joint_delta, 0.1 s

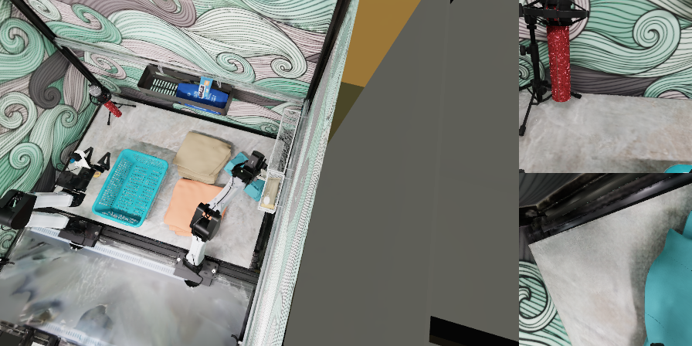R joints -16 126 102 -32 2 94, 536 -469 104, 53 -20 -82, -77 30 -57, 44. L joints 0 87 11 73 1 -5, 365 300 166, 100 -2 -4, -2 -100 8, 94. Camera 141 -568 1284, 29 8 -95, 28 -96 0

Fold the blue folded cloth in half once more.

R501473512543501494501
